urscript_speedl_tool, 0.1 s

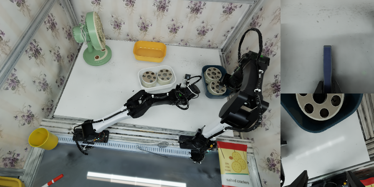R 462 712 416, 0 100 1, 84 1 -54, 52. L 296 881 563, 23 46 86, 97 0 -25, 10. Camera 894, 0 87 49, 100 0 0

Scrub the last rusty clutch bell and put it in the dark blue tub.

speedl(in_tool([0.007, 0.001, 0.000, 0.00, 0.00, 0.00]), a=5) # right
rq_move(108) # right
speedl(in_tool([0.002, -0.005, 0.000, 0.00, 0.00, 0.00]), a=5) # left
rq_move(255) # left
